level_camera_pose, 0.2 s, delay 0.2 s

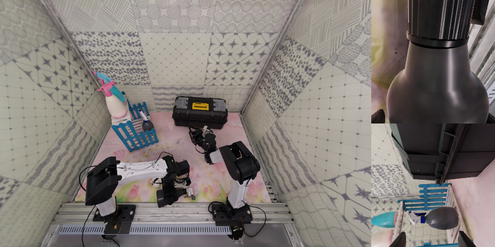R 36 667 489, -59 8 80, 5 100 -6, 50. L -87 755 123, -5 94 -34, 27 -32 -91, 92. Camera 802, 0 77 64, 100 0 0
R509667372441508580505600494050 L478689281495594466527468409092

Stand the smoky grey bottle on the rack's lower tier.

L480691280498594465526467409092
